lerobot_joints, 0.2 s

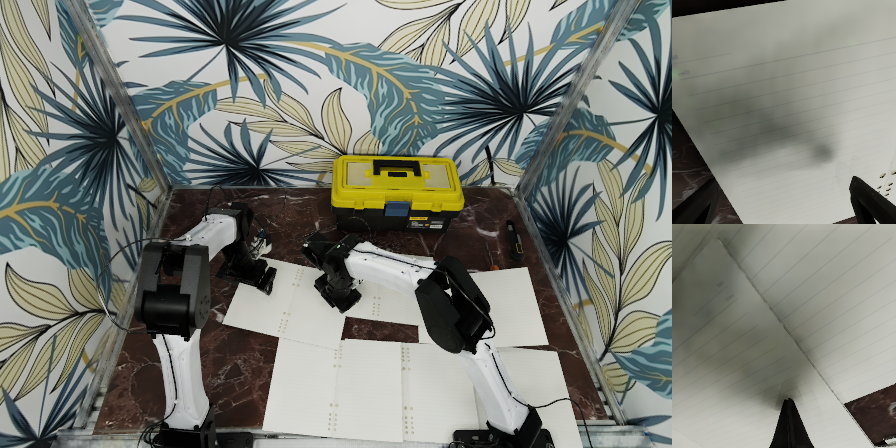R joints 46 133 105 -57 0 95, 325 36 18, 5 8 -100, -75 -66 -9, 0. L joints -5 119 86 -60 8 16, 369 247 30, -8 -13 -99, -36 -92 14, 95. Camera -116 48 897, 62 -2 -78, -1 -100 1
{"right_j1.pos": 45.6, "right_j2.pos": 133.3, "right_j3.pos": 105.3, "right_j4.pos": -56.6, "right_j5.pos": 0.1, "right_j6.pos": 94.8, "right_grip.pos": 0, "left_j1.pos": -5.4, "left_j2.pos": 119.3, "left_j3.pos": 85.9, "left_j4.pos": -59.5, "left_j5.pos": 8.0, "left_j6.pos": 16.1, "left_grip.pos": 100}

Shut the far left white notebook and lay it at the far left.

{"right_j1.pos": 45.8, "right_j2.pos": 136.2, "right_j3.pos": 104.0, "right_j4.pos": -55.9, "right_j5.pos": 0.4, "right_j6.pos": 95.1, "right_grip.pos": 0, "left_j1.pos": -7.4, "left_j2.pos": 111.0, "left_j3.pos": 80.8, "left_j4.pos": -57.1, "left_j5.pos": 17.0, "left_j6.pos": 14.8, "left_grip.pos": 100}
